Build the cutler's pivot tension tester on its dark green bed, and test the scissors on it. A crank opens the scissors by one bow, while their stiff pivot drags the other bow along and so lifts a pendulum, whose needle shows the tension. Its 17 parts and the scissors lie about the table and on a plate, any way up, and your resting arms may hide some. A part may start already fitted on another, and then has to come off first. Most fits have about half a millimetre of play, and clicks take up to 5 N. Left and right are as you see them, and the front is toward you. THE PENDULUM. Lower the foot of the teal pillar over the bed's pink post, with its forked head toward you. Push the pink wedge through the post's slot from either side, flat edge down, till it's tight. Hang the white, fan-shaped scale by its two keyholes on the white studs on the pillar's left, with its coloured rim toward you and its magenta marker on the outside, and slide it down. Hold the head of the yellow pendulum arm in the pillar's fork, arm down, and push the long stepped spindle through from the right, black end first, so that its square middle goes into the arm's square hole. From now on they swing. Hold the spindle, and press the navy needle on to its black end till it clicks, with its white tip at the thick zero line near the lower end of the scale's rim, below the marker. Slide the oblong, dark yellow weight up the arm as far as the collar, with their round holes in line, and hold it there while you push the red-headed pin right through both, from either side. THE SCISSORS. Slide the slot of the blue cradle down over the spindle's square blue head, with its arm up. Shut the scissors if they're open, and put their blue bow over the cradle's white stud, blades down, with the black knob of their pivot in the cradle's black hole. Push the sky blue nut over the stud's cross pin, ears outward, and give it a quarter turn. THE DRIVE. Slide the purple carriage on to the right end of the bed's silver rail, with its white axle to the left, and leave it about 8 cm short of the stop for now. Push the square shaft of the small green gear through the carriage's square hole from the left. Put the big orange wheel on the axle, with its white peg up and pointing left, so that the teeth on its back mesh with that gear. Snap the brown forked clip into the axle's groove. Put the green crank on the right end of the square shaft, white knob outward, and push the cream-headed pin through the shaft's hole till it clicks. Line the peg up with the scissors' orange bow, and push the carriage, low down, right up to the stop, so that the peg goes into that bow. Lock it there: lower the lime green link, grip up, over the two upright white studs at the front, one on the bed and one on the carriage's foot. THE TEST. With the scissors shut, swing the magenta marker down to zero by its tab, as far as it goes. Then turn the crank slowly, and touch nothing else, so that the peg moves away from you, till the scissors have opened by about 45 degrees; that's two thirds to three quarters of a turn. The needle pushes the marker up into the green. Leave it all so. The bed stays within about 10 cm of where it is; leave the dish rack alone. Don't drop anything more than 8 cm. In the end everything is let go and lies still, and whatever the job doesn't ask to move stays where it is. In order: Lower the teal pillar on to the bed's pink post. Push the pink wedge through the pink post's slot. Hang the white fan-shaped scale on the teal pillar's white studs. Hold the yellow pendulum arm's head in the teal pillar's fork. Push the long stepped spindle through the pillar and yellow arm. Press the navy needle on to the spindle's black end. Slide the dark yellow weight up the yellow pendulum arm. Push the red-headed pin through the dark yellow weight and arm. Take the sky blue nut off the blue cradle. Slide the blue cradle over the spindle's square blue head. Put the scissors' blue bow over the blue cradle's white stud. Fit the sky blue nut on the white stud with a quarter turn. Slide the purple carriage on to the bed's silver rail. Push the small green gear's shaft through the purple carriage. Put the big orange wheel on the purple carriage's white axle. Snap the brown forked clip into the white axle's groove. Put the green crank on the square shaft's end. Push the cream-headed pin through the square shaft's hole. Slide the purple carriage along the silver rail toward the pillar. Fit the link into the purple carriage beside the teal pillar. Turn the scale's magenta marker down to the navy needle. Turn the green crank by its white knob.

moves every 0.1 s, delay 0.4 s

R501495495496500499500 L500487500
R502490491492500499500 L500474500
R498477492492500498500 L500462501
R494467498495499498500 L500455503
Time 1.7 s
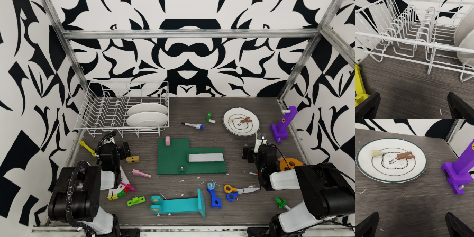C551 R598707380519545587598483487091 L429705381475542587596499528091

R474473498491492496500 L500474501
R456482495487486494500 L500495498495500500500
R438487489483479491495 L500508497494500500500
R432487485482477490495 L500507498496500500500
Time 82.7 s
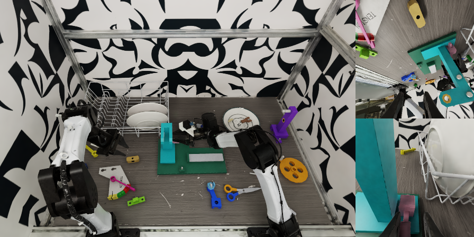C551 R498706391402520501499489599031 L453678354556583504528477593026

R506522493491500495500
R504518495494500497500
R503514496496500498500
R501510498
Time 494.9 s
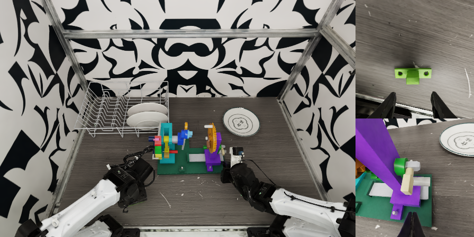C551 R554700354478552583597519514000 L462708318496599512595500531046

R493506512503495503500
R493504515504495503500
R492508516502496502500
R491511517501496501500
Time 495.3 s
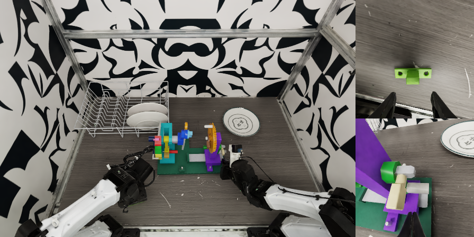C551 R554703359477552582597520515000 L462708318496599512595500531046

R490503513502496502500
R490496508504496503500
R490491502504496503500
R491492501503496503500
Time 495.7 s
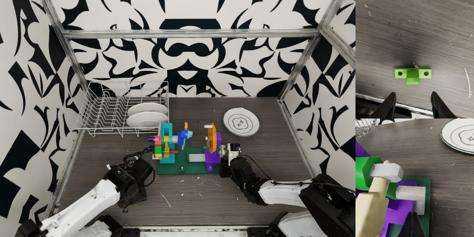C551 R555709363477554581597519515000 L462708318496599512595500531046

R491492501503496503500
R491493501503496503500
R491493501503496503500
R493494501503497502500
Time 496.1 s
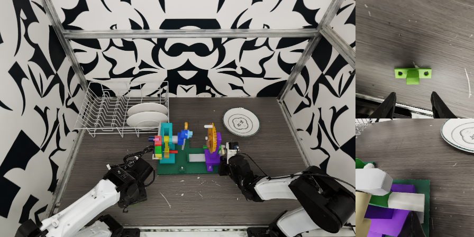C551 R555711366478554581597518514000 L462708318496599512595500531046

R495496500502497502500
hold
R502503498
R503505497
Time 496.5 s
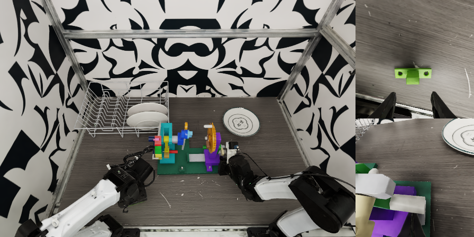C551 R554710366476552582597519516000 L462708318496599512595500531046

R504505497
R504505497
R504505498
R503505497
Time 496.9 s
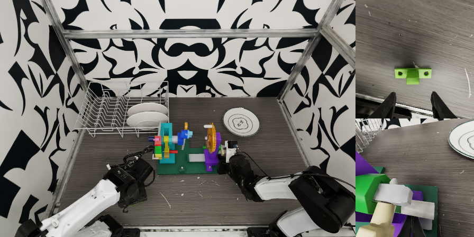C551 R552708367472550582596521519000 L462708318496599512595500531046

R503505497
R503504498
R503502499
hold
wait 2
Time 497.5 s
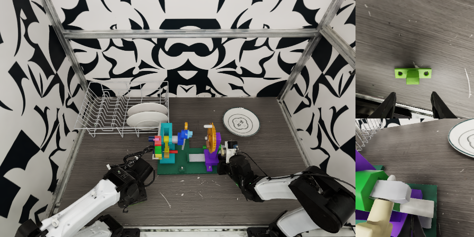C551 R552709366473551582596521519000 L462708318496599512595500531046

hold
hold
R495498500
R490498500
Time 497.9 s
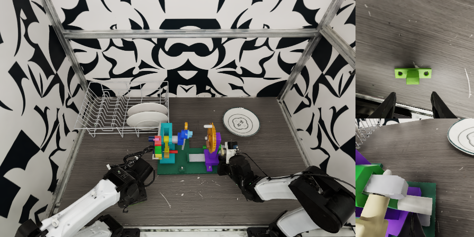C551 R553709366473552581596520519000 L462708318496599512595500531046

R486497500
R484496501501499502500
R485495503501499503500
R485495504500498504500
R482495504500499504500
R477495504501499504500
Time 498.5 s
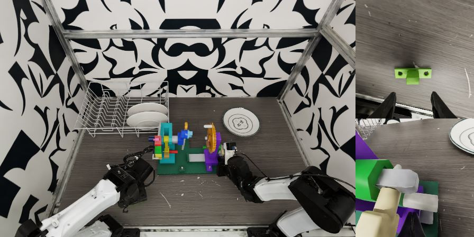C551 R551709365473552581596519520000 L462708318496599512595500531046

R475497503
R472496503500499503500
R469494503500498505500
R468493502500497505500
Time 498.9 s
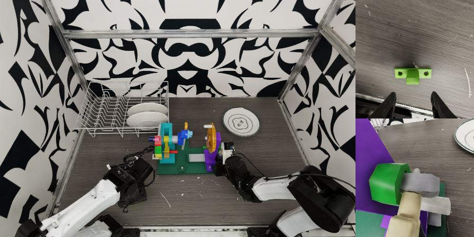C551 R548709365473551582596519519000 L462708318496599512595500531046

R469494502500497506500
R471494502500498505500
R473495502500498505500
R477495502500497505500
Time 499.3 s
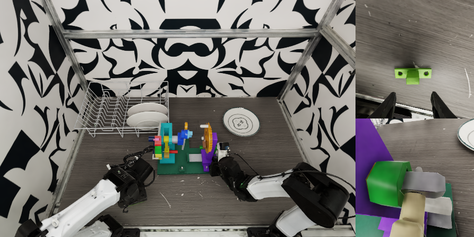C551 R544709365475552582597517518000 L462708318496599512595500531046

R478495501500497505500
R478495501500497505500
R475495501500497505500
R474495501500497506500
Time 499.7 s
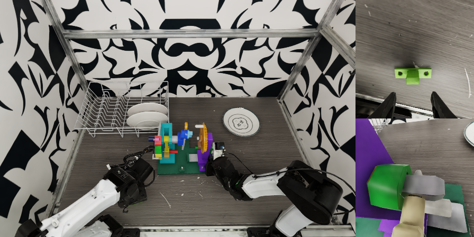C551 R539709365475551582597517518000 L462708318496599512595500531046

R477495501500496506500
R480495501500496506500
R483495501500496505500
R482495501500496505500
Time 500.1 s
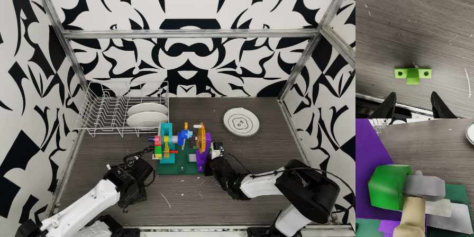C551 R538709366476551582597517518000 L462708318496599512595500531046

R483495501500496505500
R483495501500496505500
R484495500500497505500
R487496500500497505500
R491496500500498504500
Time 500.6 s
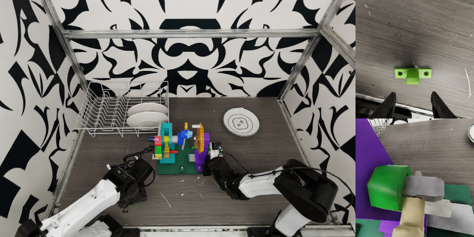C551 R537709366476551582597517518000 L462708318496599512595500531046

R496497501
R498498501
R499498501
hold
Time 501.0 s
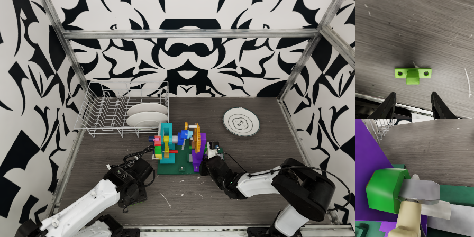C551 R533708366472551581596521520000 L462708318496599512595500531046

hold
hold
hold
hold
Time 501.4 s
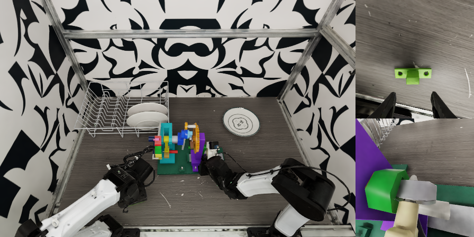C551 R532708365471551581595522521000 L462708318496599512595500531046

hold
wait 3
R498500500
R495499500
R493499499
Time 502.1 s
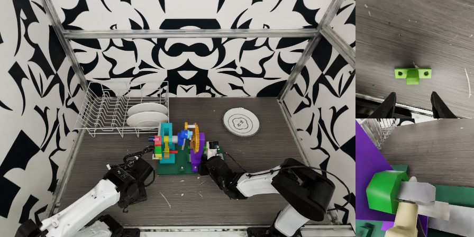C551 R532708366470550581595523521000 L462708318496599512595500531046

R492500498500499501500
R493501498
R495502498
R493502498
R490501497
R489501496
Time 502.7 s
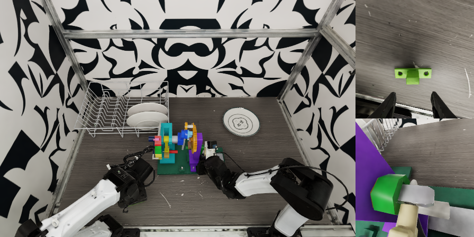C551 R530707366470549582595523521000 L462708318496599512595500531046

R486499495498496502500
R484498494498494503500
R500500500500500500500
hold
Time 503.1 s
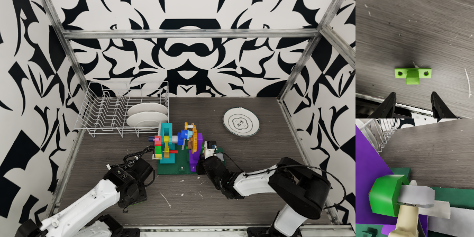C551 R530707366473549583596522519000 L462708318496599512595500531046

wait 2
L500504502498501500507
L500507503497502499507
L500507504497501499500
L502505503
L503508502499502498500
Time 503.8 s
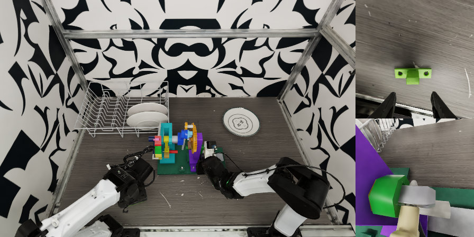C551 R530707366473549583596521518000 L462708318496599512595500531049

L504512503
L503516502
L502519500
L501519499499501499500
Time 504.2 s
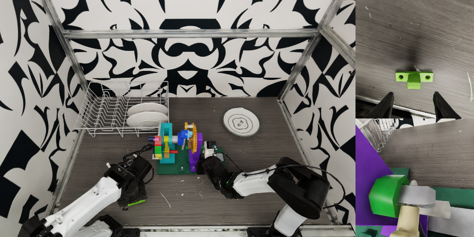C551 R530707366473549583596521518000 L461709320496599511595501531053

L502518500
L500519498
L499519496498501500500
L499515496
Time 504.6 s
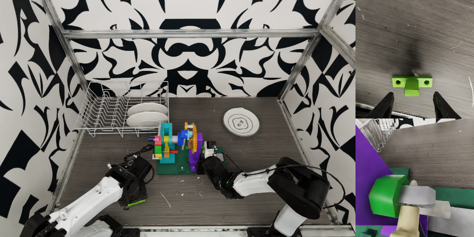C551 R530707366473549583596521518000 L462712321497599511595500531053

L500510497
L500506498
L500506497
L500506496
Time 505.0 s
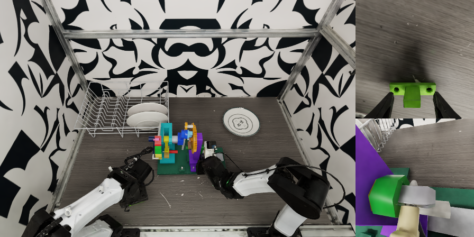C551 R530707366473549583596521518000 L461717320496599511595500531053

L500506495
L500505495
L500503497
hold
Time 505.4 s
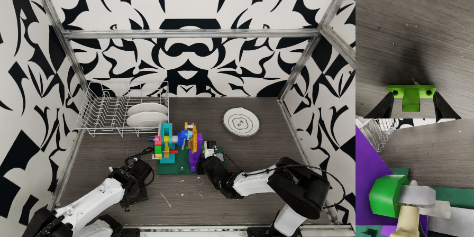C551 R530707366473549583596521518000 L461717321497599511595500531053

hold
hold
hold
L500500500499500500460
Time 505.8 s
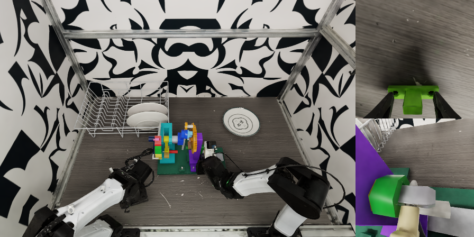C551 R530707366473549583596521518000 L461719320497599510595500531053

L500500500499500500460
L500500500500500500474
L500499500500499500488
L500499500500499500488
